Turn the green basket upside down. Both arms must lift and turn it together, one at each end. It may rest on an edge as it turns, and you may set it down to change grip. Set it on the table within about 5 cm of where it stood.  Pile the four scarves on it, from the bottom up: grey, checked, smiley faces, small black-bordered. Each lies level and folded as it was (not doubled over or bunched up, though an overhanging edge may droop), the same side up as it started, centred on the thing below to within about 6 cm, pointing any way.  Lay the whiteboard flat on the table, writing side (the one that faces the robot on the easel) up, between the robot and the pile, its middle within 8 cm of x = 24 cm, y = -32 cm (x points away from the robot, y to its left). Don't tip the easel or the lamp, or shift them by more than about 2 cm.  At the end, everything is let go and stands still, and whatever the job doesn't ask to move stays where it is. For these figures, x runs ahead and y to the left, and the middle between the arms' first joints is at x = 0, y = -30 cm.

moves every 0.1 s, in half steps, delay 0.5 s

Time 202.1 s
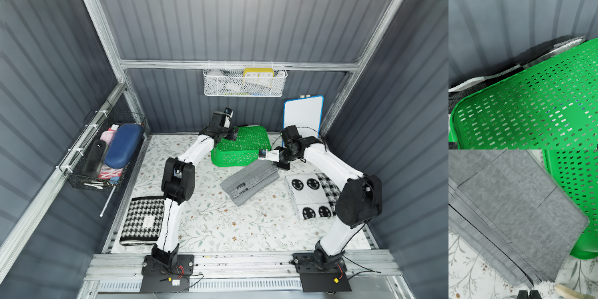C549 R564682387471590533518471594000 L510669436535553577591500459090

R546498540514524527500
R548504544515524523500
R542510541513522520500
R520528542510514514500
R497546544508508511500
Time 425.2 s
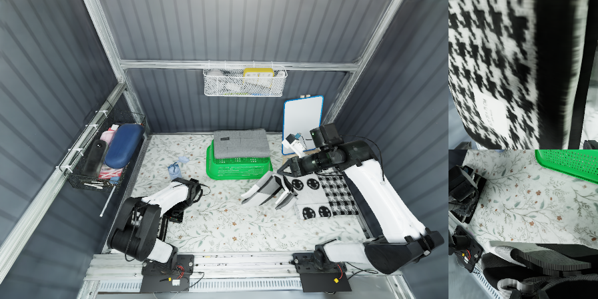C549 R554642348433571520571554545009 L434702327435575494576565497072

hold
hold
hold
hold
hold
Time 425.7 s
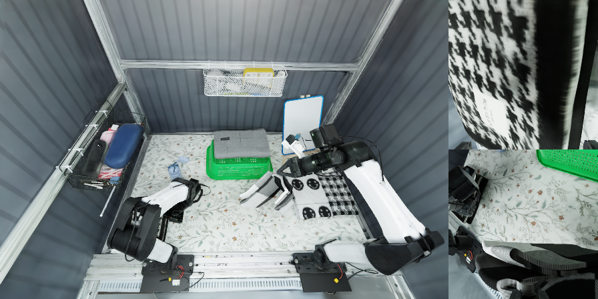C549 R553642348432571519570556544009 L434702327435575494576565497072

hold
hold
hold
hold
hold
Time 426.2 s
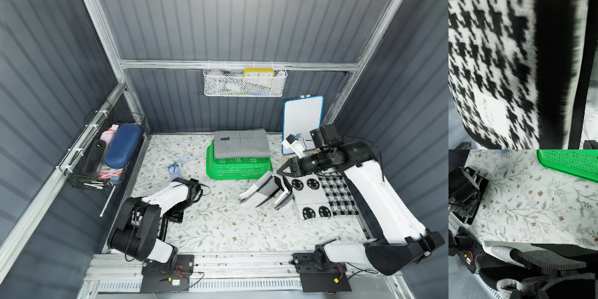C549 R553642348432571520570556544009 L434702327435575494576565497072

hold
hold
hold
hold
hold
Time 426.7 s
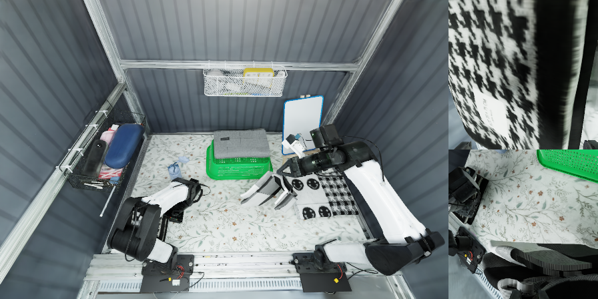C549 R553642348432571520570556544009 L434702327435575494576565497072

hold
hold
hold
hold
hold
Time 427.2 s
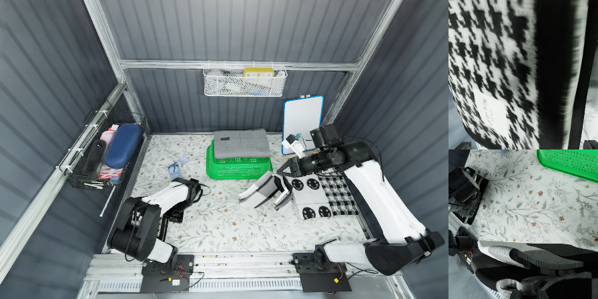C549 R553642348432571520570556544009 L434702327435575494576565497072

hold
hold
hold
hold
hold
